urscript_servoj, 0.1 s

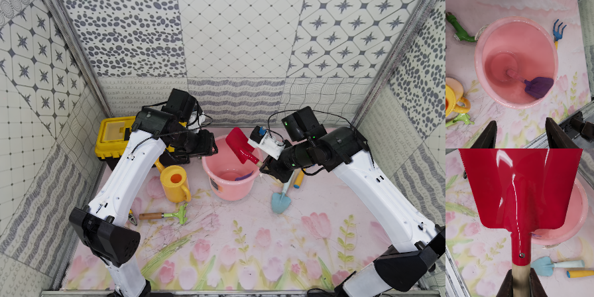R joints 31 91 105 -72 -14 -22, 299 -65 300, 31 50 -81, 85 -53 0, 18. L joints -25 101 117 -76 16 -20, 361 102 295, 31 -45 -84, -20 -89 40, 55. Camera -108 56 889, 63 0 -78, 0 -100 0
servoj([0.5497, 1.5829, 1.8370, -1.2526, -0.2374, -0.3857]) # right
rq_move(206) # right
servoj([-0.4287, 1.7565, 2.0480, -1.3344, 0.2728, -0.3450]) # left
rq_move(104) # left

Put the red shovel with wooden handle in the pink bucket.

servoj([0.5489, 1.5841, 1.8419, -1.2500, -0.2412, -0.3877]) # right
rq_move(255) # right
servoj([-0.3500, 1.6360, 2.0802, -1.3550, 0.6544, -0.2409]) # left
rq_move(101) # left
